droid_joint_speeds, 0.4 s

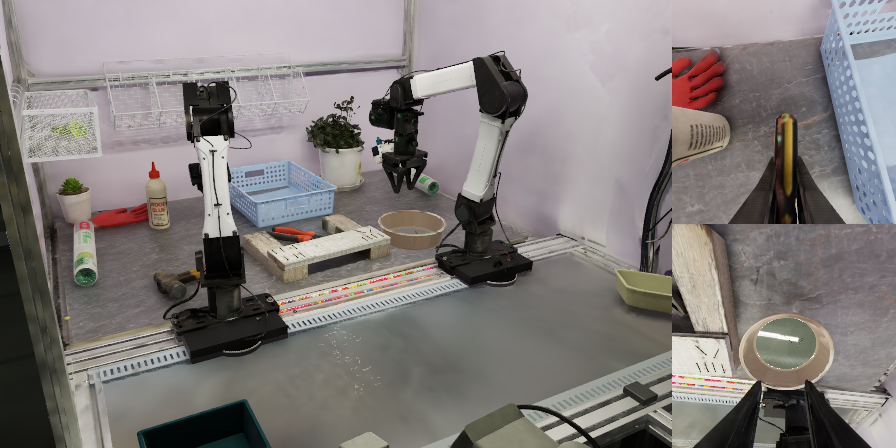R joints 19 80 64 -74 1 8, 215 -231 138, 0 0 -100, 17 -99 0, 45. L joints -14 120 91 -25 -7 -8, 526 197 93, 59 -3 -81, -7 -100 -1, 19. Camera -931 530 587, 83 -41 -38, -44 -90 0

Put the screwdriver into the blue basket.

[0.00, 0.00, 0.00, 0.00, 0.00, 0.00, 0.52, 0.00, 0.03, 0.05, -0.08, -0.01, 0.00, 1.00]
